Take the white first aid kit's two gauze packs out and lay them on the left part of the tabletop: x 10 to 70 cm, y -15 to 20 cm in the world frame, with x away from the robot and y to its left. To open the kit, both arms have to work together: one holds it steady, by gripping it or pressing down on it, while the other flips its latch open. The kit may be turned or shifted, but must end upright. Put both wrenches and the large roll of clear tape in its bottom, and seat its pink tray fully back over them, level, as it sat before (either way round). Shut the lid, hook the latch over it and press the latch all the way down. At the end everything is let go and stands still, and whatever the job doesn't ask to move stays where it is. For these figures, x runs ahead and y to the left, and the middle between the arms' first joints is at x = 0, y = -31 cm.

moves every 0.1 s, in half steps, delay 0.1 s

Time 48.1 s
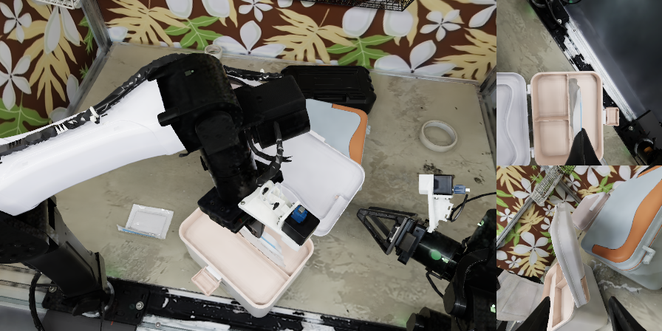C558 R547642315425522563555574540063 L502626300527591469432495427001

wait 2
L486502523504492497500
L471500545506486497500
L446502580513476494500
L432504601519472491500
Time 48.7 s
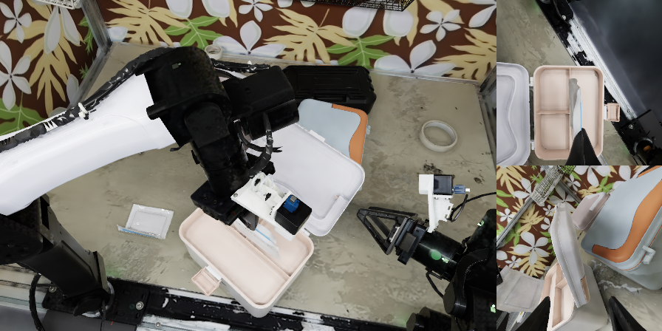C558 R547642315425522563555574540063 L498625306531591472438498422001

L423512612523468490500
L425514620527466491500
L430522617527466493500
L434530616528468495500
